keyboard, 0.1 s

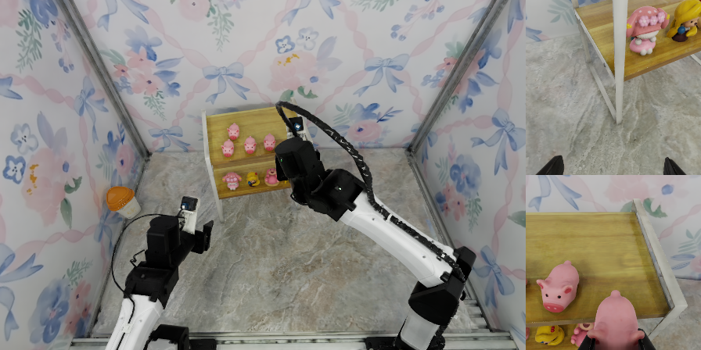R 68 535 490, -7 39 92, 99 -6 10, 25. L -191 696 375, 20 50 84, 96 6 -26, 69. Camera 907, -1 79 61, 100 2 0

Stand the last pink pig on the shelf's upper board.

R> d1 f3 w10 e1 x5 L> a1 w1
